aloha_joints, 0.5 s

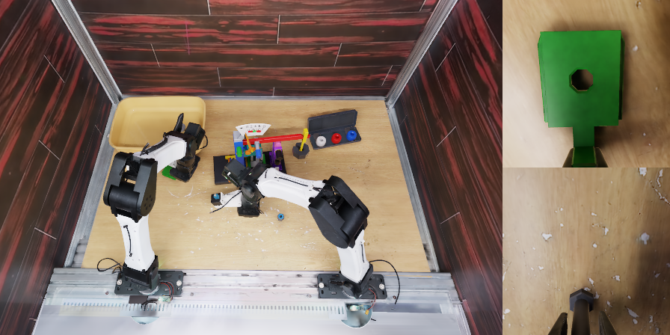R joints 51 114 80 -47 -6 -39, 230 22 38, 0 19 -98, 100 2 1, 24. L joints -16 116 77 -50 -14 -83, 370 245 19, 10 23 -97, 92 -38 0, 14. Camera -137 -15 981, 49 2 -87, 2 -100 -1
[-0.288, 2.016, 1.347, -0.865, -0.251, -1.456, 0.15, 0.897, 1.986, 1.394, -0.826, -0.113, -0.682, 0.25]

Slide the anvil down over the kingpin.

[-0.288, 2.016, 1.347, -0.865, -0.251, -1.456, 0.00, 0.897, 1.944, 1.498, -0.972, -0.113, -0.681, 0.58]
